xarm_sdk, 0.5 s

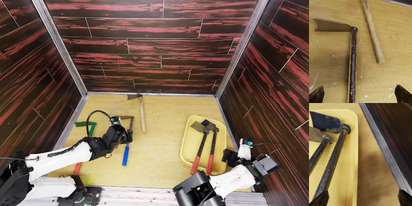R 178 -470 137, 72 -19 -67, -30 -95 -6, 89. L 289 120 136, 77 -15 -62, 0 -97 23, 88. Camera -116 -69 826, 68 2 -73, 3 -100 0
right.set_servo_cartesian([178.1, -469.6, 136.9, -175.2, -47.9, -21.1])
right.set_gripper_position(847)
left.set_servo_cartesian([288.9, 120.3, 135.6, 159.4, -48.6, 15.7])
left.set_gripper_position(838)

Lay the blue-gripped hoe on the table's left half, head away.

finish()
